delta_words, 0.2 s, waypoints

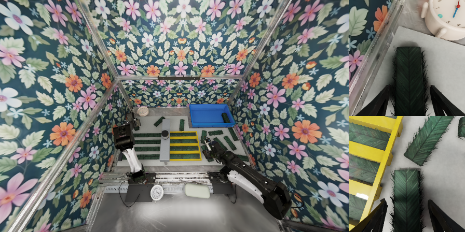R 276 845 305, -17 86 49, 95 1 31, 63. L -402 857 596, -22 79 57, 94 1 35, 63. Camera 898, 0 77 63, 100 0 0

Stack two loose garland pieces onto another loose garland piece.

R right 5 down 9 near 1 tipaway 1 cw 1 open 1 L right 1 down 17 near 2 tipnear 1 tipright 1 close 16
